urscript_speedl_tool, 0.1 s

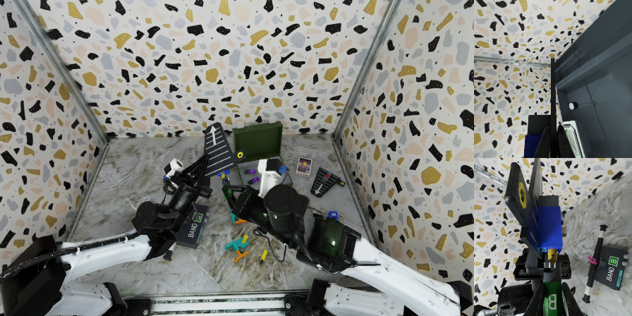R -17 492 310, -69 26 68, 51 83 21, 17. L -79 484 398, 48 -49 72, -51 -83 -23, 5. Camera 884, 0 77 64, 100 0 0

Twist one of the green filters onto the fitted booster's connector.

speedl(in_tool([0.003, -0.004, -0.001, 0.00, 0.00, 0.00]), a=5) # right
rq_move(248) # right
speedl(in_tool([0.000, 0.000, 0.000, 0.00, 0.00, 0.00]), a=5) # left
rq_move(255) # left
